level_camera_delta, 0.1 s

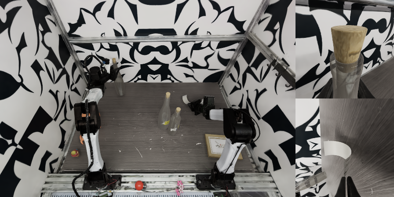R 302 838 621, -40 58 71, 27 82 -51, 2. L -223 629 780, 51 6 86, 86 -1 -51, 33. Camera 887, -1 78 63, 100 1 0

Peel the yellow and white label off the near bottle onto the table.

R500500500500500500498 L500509500499500500467
